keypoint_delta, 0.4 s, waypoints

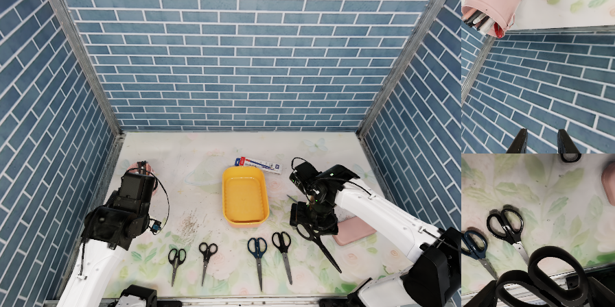R 250 743 323, 1 100 -5, 97 -2 -23, 76. L -308 623 333, -62 59 52, -40 33 -86, 26. Camera 887, 1 77 64, 100 -2 0

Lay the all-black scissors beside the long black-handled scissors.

R543576505514497546477504486 L500500500502498504498501497
